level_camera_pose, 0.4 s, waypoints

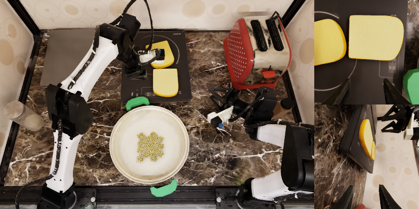R 204 742 365, -76 26 60, -15 -96 23, 42. L -56 725 455, 39 92 5, 6 3 -100, 54. Camera 847, -1 92 40, 100 1 0
R551686341424526560485404523042 L486681364539592505506503400054

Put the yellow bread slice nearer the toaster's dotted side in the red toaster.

R550686340422527557485404524042 L487682362539592501504499400054
